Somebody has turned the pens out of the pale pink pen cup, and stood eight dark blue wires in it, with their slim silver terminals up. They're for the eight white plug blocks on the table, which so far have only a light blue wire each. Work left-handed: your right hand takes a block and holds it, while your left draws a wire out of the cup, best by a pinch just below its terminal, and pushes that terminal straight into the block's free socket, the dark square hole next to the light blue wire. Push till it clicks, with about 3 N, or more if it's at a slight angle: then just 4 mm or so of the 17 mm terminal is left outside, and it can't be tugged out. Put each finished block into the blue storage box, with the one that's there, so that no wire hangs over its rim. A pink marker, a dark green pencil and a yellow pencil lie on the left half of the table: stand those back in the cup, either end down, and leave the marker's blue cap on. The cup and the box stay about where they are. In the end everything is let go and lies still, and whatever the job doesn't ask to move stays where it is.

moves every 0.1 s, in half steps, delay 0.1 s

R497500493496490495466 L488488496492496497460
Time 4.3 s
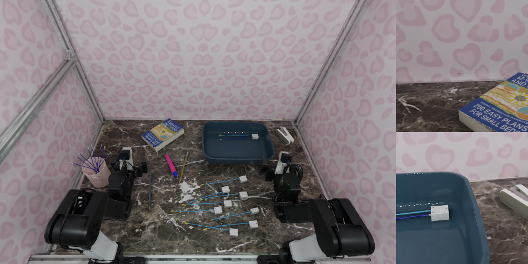C548 R588688381510515598600498490089 L433683382498503600600506502089

R495500487491482491466 L477476494483490493460
R489496470483462483481 L451454486465480488460
R478498458476444476500 L425446485447470482475
R466510447467428470500 L398474475427464479485
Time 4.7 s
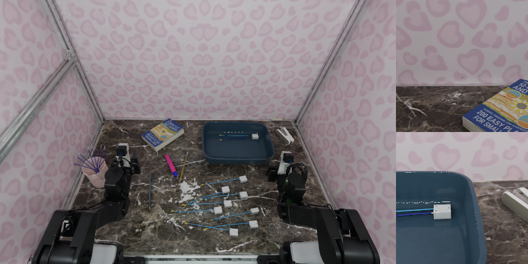C548 R590686379503517599600493498056 L430673381494506600600503506034

R451526444458416466500 L387524463409462473500
R442534443452410467500 L376576450395462468500
R438534435451408468500 L374586436393462465500
R437538422452408471500 L383578430402464466500
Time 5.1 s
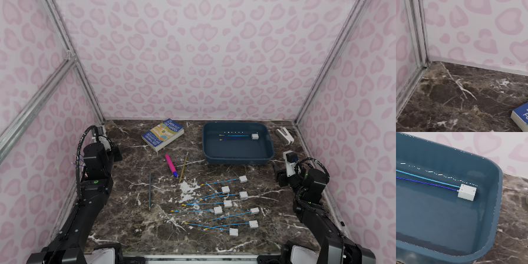C548 R589683374478533592593477530056 L410662380475533591596498527026

R438540411453408472500 L398574429410470464500
R441546403454410475500 L433566436427478469500
R441548396454410475500 L458550444444486476500
R443542390456412476500 L491538457464494482500
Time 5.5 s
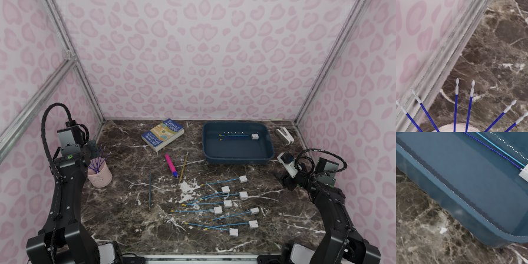C548 R585686367455556569568472567056 L391668374467567566589499546026

R447534387457412477500 L503524471476500488500
R452528386458414476500 L504514481486500492500
R458526385457416475500 L502504490493500495500
R461524385457418475500 L500498493
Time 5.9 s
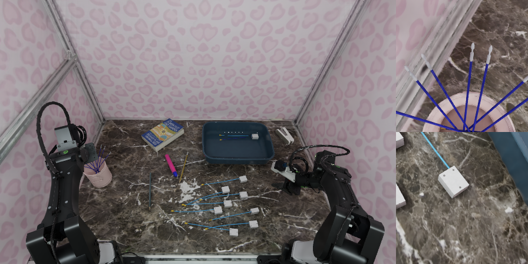C548 R581690357444574538533478592056 L391672370470576558588499547026

R467522387457422475500 L499496494
R477514404463440479500 L500496497
R483508420469454485500 L498496499
R491500440476472493500
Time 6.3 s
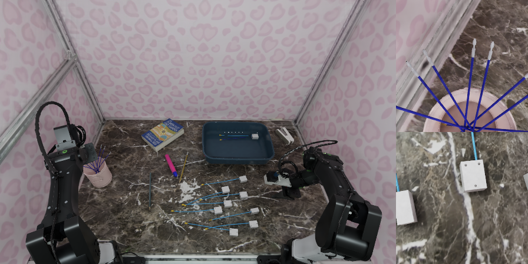C548 R576694347449585507497489599056 L391671369471577557588499547026

R492496455481484499500
R492494465483492503500
R491492472485494504500
R489492473485496504500
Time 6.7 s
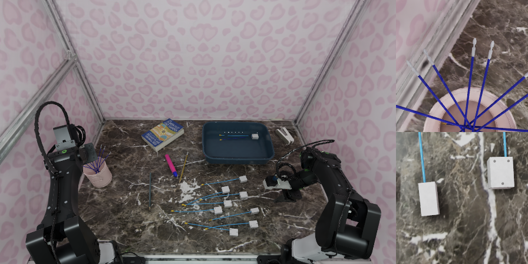C548 R576695343452588501489493599056 L391671369471577557588499547026

R489492473487496505500
R488494475487496505500
R490494479489498505500
R492496487493498503500
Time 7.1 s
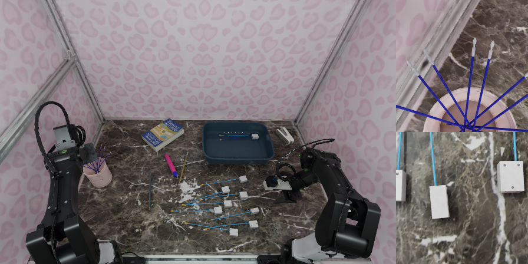C548 R576694341451587497487497599056 L391672369471577557588499547026

R496496492
hold
hold
hold
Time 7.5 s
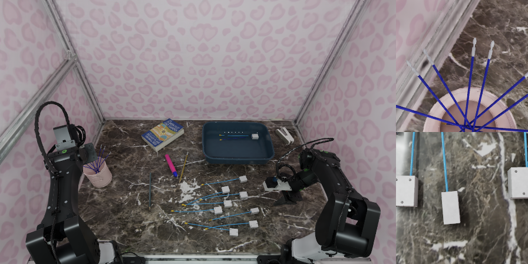C548 R575694340450587494486500599056 L391672369471577557588499547026

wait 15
R499504502500500500491 L500502500502490501500
R497508500499500502491 L497504500502478504500
R494516498499498502495 L494510501507454507500
R492522494 L492518497509432509500
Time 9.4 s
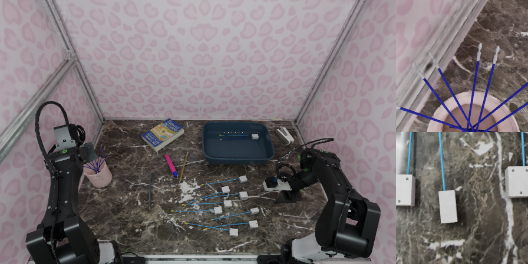C548 R575694340451587495486498599047 L390671370467576556586499551026

R488530489 L487526494512416511500
R486534488496496502500 L478528487512404514500
R488534489 L469526481516398516500
R489532492497496500500 L468518475516396519500
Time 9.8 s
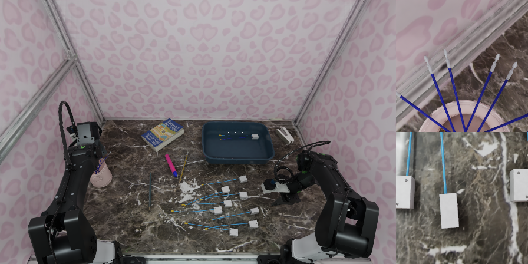C548 R574697340450587494485498599047 L392675372447572545565501576026

R490534490 L467510474520396521500
R488534489497496500500 L468506473520398524500
R488536489 L467518467517408521500
R488534489497496500500 L465528463512420521500
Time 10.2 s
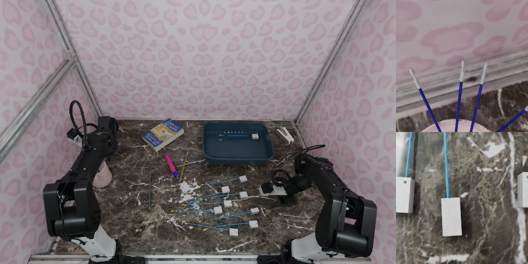C548 R573701339451587493483497598047 L388679374427566520524496597026

R490534490 L465532459506440519500
R490534490496496502500 L465530463501456516500
R491530491 L472518466498472513500
R491524491494498501500 L473506472496482512500
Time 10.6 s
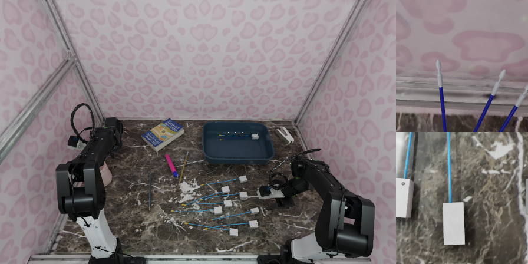C548 R571705338451587493481496598047 L384686373422562503497491600026

R494520491494498501500 L486498475495490511500
R495516489492500501500 L490496479493494510500
R495516489492500501500 L495498479491496509500
R496514488492500501500 L495498479491496509500
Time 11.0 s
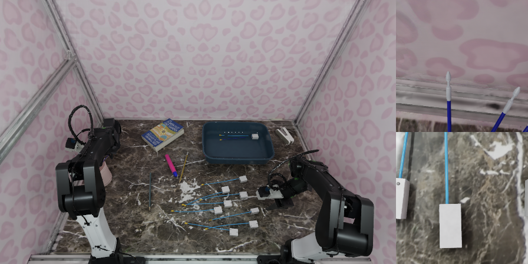C548 R571706339451587494480495598047 L382687372421561500492489599026

R495514487492500501500 L495498479490496508500
R495512489492500501500 L496498478490496508500
R497508493 L498500479491496506500
R500504497 L498502482491498503500
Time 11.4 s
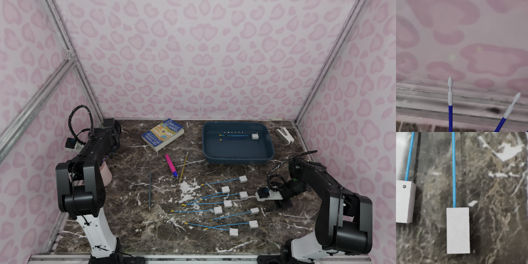C548 R571707337451586491479498598047 L381686372419559499492489599026

L499504487492498501500
L501504491
L501504496
hold
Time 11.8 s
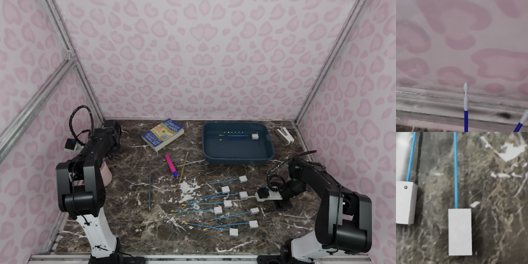C548 R570708337450586491479499598047 L381686370419558496490493599026

hold
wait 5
R494506505504500501500 L490494508510502500500
R488514511507500500500 L482490512518502498500
R478530507507498500500 L470488508520504499500
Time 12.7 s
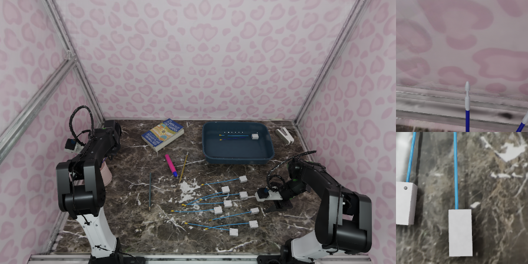C548 R570708337450586491480499598047 L381687370418558496490493599026

R471540504506498499500 L465480505522504500500
R472544502 L475482507516506501500
R478544504503500500500 L489490512510506500500
R487534508 L498506513502506497500
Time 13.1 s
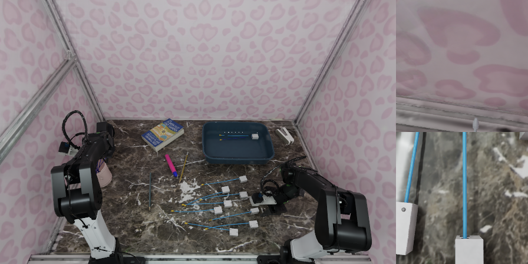C548 R566714335450586489478499597047 L375687368418557498489488599026

R493526507501502498500 L500518510498506496500
R496512509 L501524506493504495500
R498506510 L502528504491504496500
R500504507 L502522504493502495500
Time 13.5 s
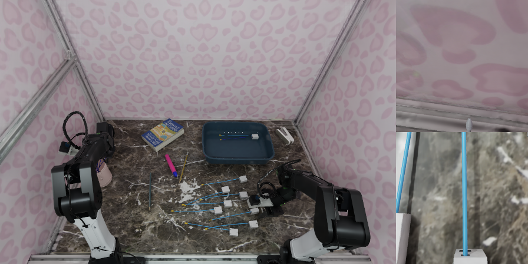C548 R564718335451586489479500598047 L375689369418557498490490599026

R498502506 L502512504
R499502504 L503504502
R499502504
R499502504 L502500504
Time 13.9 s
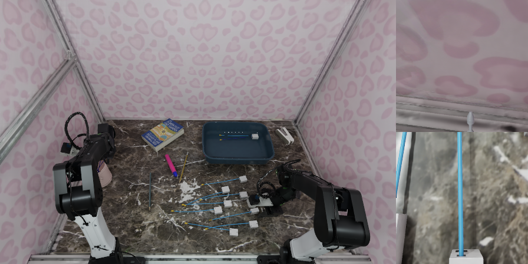C548 R564718335451586490479500598047 L375691369418557497490492599026

L502500504
L502500504
L502500504
hold
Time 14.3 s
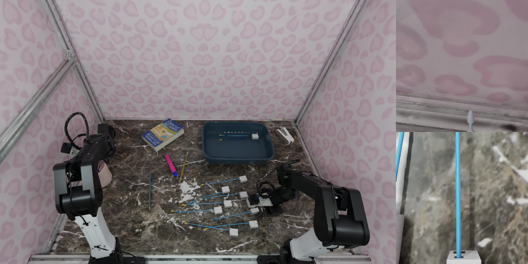C548 R564719335451586490479499598047 L375691369419558497490492599026

hold
hold
L499496502
L499496502
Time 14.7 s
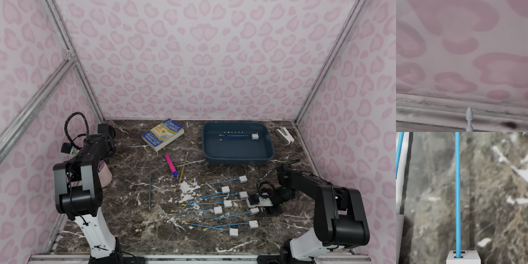C548 R564719335451586490479499598047 L376692369419559497491493599026

L499496502
L499496502
L499496502
hold
hold
L499496502
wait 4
R501500498500500500460 L500498500502500501474
R501500498500500500460 L500498500502500501474
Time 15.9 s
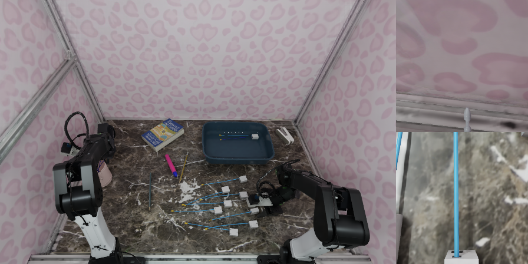C548 R564718336451586490479499598037 L375691369419559497491493599017

R501500498500500500480 L500498500502500501491
R501500498500500500492
R501500498500500500492
R501500498500500500492
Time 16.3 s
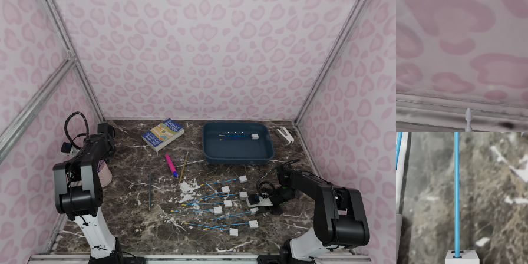C548 R564718336451586490479499598015 L375691370419558498491492599001

R501486498 L498486496
R501470498 L495472497
R493442503497502500490 L489424495497504500499
R484420506494506501490 L482382495496508499499
R460418511484514501490 L486348492493516500499
R439426511473520503490 L494338488487522498499
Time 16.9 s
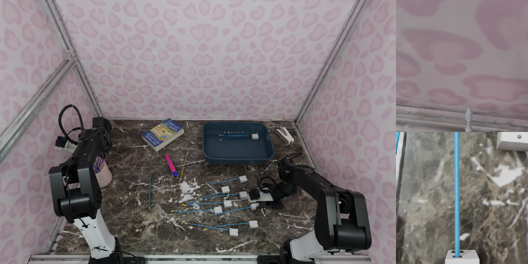C548 R563711339451587492479498598015 L373679371418557500493490599001

R415442517462530505490 L519372487476536496499
R402452525454540507490 L538406487467548494499
R394460533449548506490 L566460490457564495499
R392458539449552506490 L583490499456578496499
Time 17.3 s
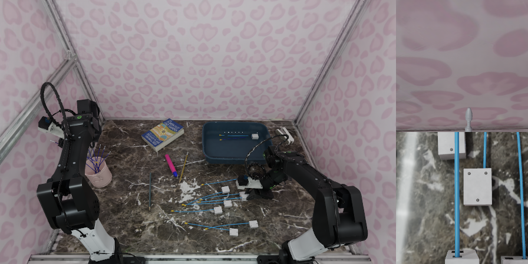C548 R551702344450585485488510599015 L374656369418557510508493599001

R391456544451552507490 L601514509456588496499
R391456544450552509490 L604524519458592497499
R390456543448552508490 L604524526462594498499
R390456543448550508490 L605524527463596496499
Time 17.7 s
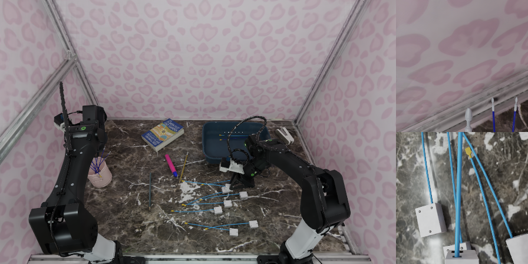C548 R534696352445581480509530595015 L388656367427562529547513587001

R389454544450550509490 L608524527465596498499
R389454544450548509490 L611524526465596498499
R393456542451546507490 L615526524465596498499
R395458542453544508490 L617528521463598496499
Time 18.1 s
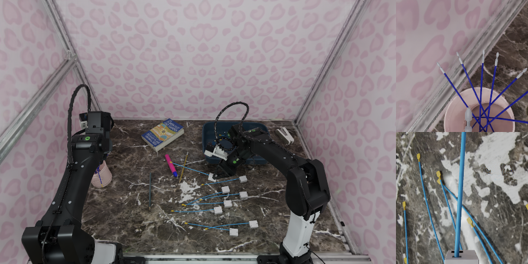C548 R517691360439575476528549582015 L403658369445569547580525555001

R419466532461536507490 L617532514465598498499
R441474522469528505490 L618532509468598500499
R465482512479518505490 L616532508481598506499
R478488507487510505490 L616534508490598510499
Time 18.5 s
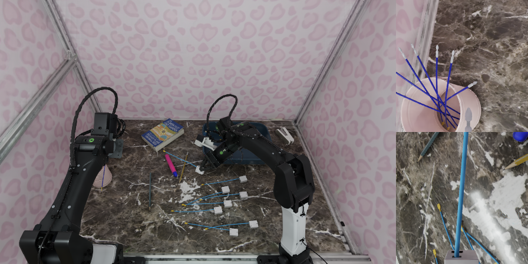C548 R506687365434571474540562567015 L418661370469578554594531510001

R486492502493504507490 L614538508505598518499
R488494504495502507490 L611532516517596521499
R488494504498500506490 L610526523527596521499
R488494504500500507490 L609518529534596521499
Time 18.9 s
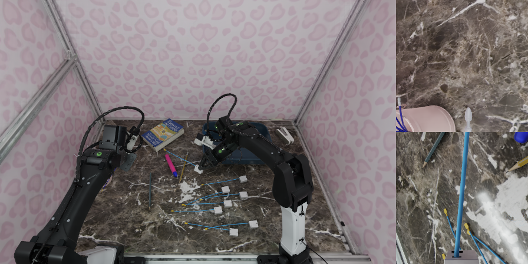C548 R505686366433570474543565563015 L433669368488578561585539466001

R491496503 L611512533537598521499
R492496501 L613512530537598521499
R493498503 L617508528537600521499
R496500502 L618508524538600519499
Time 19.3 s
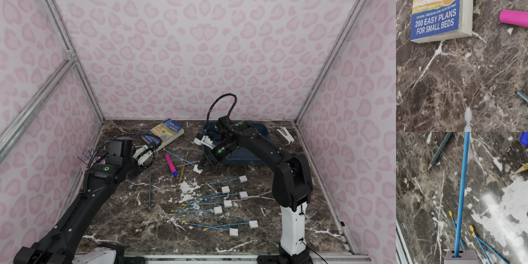C548 R504685366432568473542567562015 L446676369509572569558553438001

L620510520538602519499
L621516516538602519499
L623522513535602520499
L622524507535602520499
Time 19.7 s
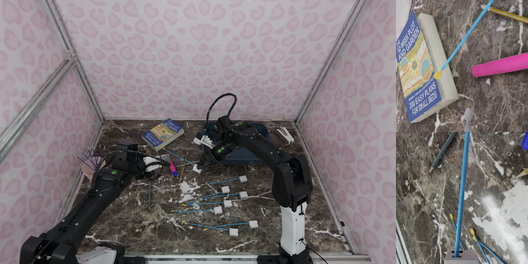C548 R504685366431567473541566563015 L460680371533565568520566428001

L620522506533594516499
L617524504530584513499
L610520503523564506499
L602512508519546501499
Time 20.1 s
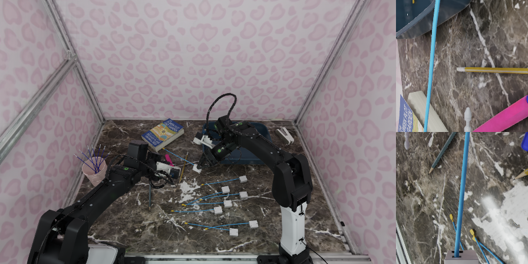C548 R504685366431567474541566563015 L474688371552564557482573434001

L579494509516528494499
L559482510513518492499
L538478509511510491499
L527482507507508493499
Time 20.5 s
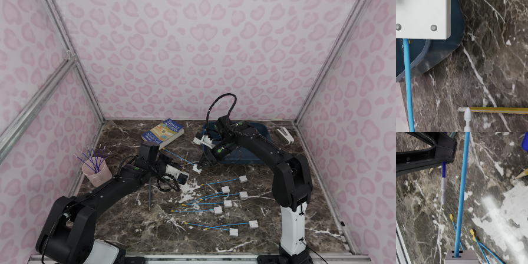C548 R504685366431567474541566563015 L483690371558563552472575440001

L523488506505506493499
L521490505503506492499
L521490505503506492499
L519490504503506492499
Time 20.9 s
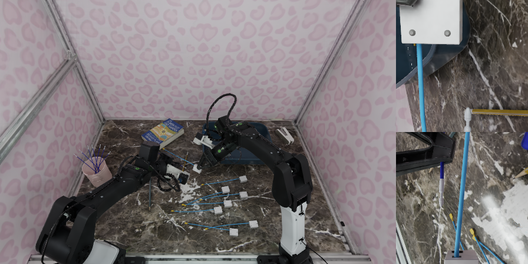C548 R504685366431568473541566563015 L484689372558561553472577442001

L518492503502506494499
L514494500501506496499
L510494500
L506498499
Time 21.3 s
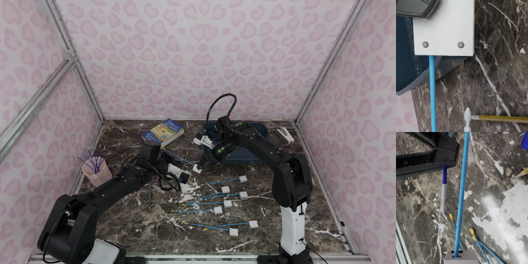C548 R504685366431568473541566563015 L486688372560560553473578444001

hold
hold
hold
hold
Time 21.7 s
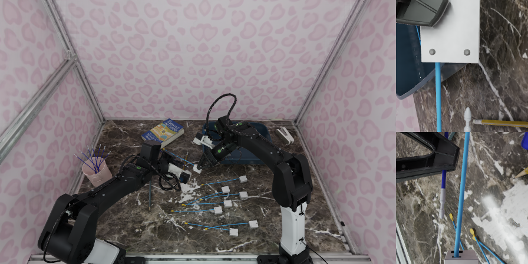C548 R504685366431568473541566562016 L487688372562559552473578444001

hold
L507504500502494504499
L517508504504490508499
L518508503503490507499
L510508502501488506499
L498504506502488504499
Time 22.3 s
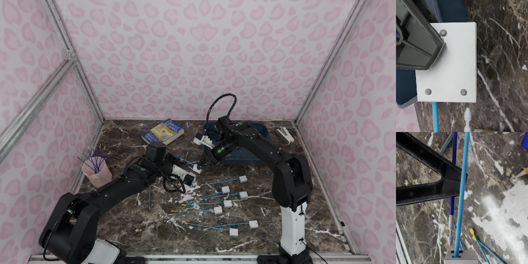C548 R504685366431568473541566563016 L491688371561560552471578445001

L497500505502490501499
L494500505502492501499
L492502504502492501499
L492502504500494503499
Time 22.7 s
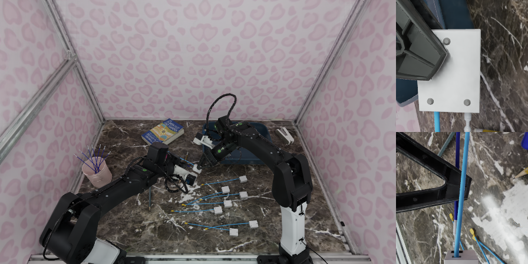C548 R504685366431568473541566563016 L491688371559560554472578444001

L492504501500494503499
L492504501500494503499
L492502501
L494502501
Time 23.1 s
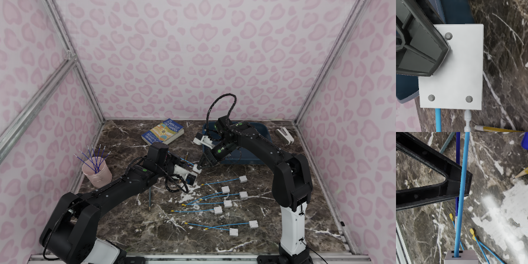C548 R504685366431568473541566562016 L491688372558560555472578444001

L497502498
L497502498
L498502496
L498502496
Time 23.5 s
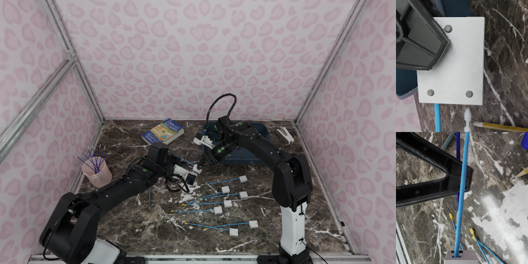C548 R504685366431568473541566563016 L491689372557560556472578444001

hold
hold
L500494500
hold
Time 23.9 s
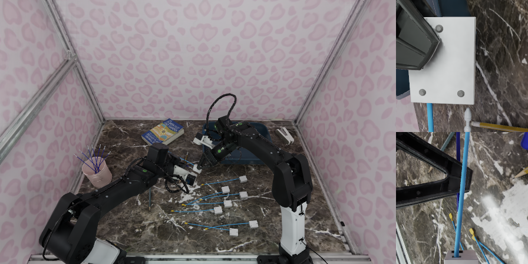C548 R504686366431568473541566563016 L490689372557561556472578444001

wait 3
L506498499
L509498497
L512498496
L512498496
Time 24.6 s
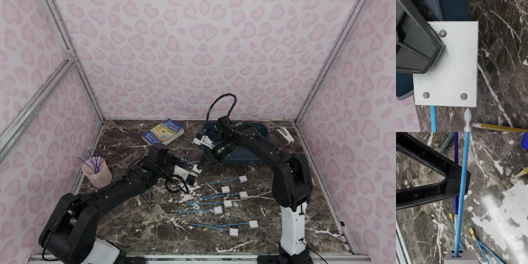C548 R504686366431568473541566563015 L491689371557560555472578444001

L511498498
L511498498
R495496507503500502490 L515496493498502499499
R490494510507500505490 L520496489500506497499
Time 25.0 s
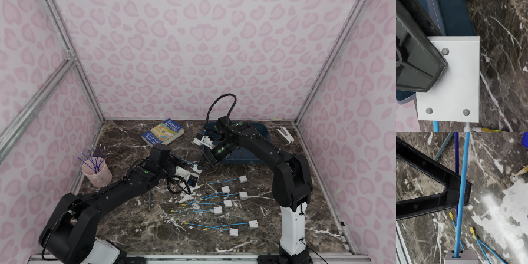C548 R504686366432568473541566562015 L493689370557560556472578444001

R481488521513498509490 L530494477496512495499
R471482528519498515490 L542492468496518492499
R472480529519498515490 L539492469496518492499
R473482528517498514490 L534494472496516492499
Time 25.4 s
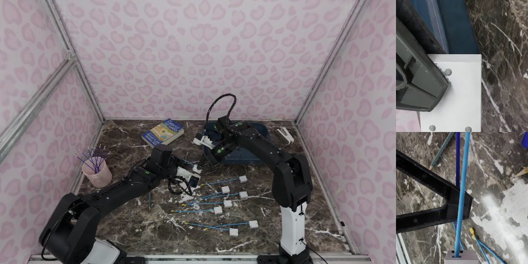C548 R504686366432568473541566563015 L494688370558560555472578445001

R488490514507500507490 L514498488497506498499
R500498503500500500490 L498500503499496502499
R502498501 L490502508499494502499
R502500501498500499490 L484502513500492503499
L481502513500492503499
L485502511500492503499
L485502511500492503499
L485502511500492503499
L486502510500494503499
L486502510500494503499
L487504508500494503499
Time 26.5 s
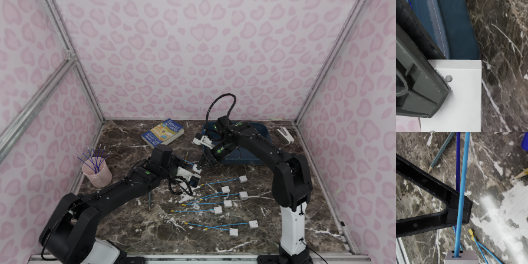C548 R504686366431568474541566563015 L494688370558560555472578444001

L490504508499494504499
L491504506
L492504504
L492504504
L492504504
L492504504
L492504504
L495502504
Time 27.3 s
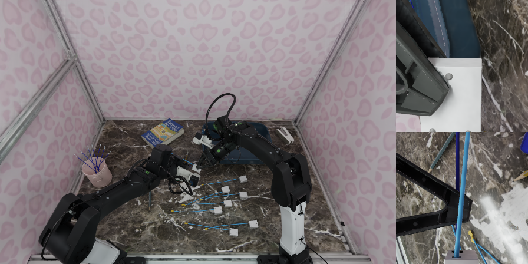C548 R503686366431568474541566564015 L494688370557560556473578444001

L495502504
R502500497 L495502504
R502500497 L495502504
R503500495 L495502504
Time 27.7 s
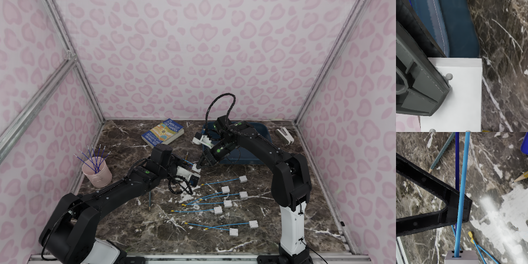C548 R503685366431568474540566564015 L493688370557560556472578444001

R503500495 L495502504502498501514
R502500494 L496502502502498501507
R501500496
R495498507 L522496489500512493500
R495496511507502505490 L531494483499516492500
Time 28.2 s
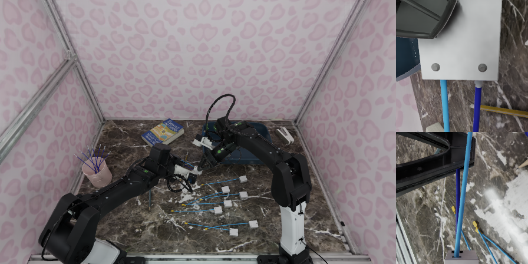C548 R504686364433568471542567561015 L488689373549563561473577442005

R494496513507502505490 L530494485499516492500
R495496511507500505490 L526494487499514492500
R495496507505500503490 L514488483500510493500
R498496503 L502482480501508496500
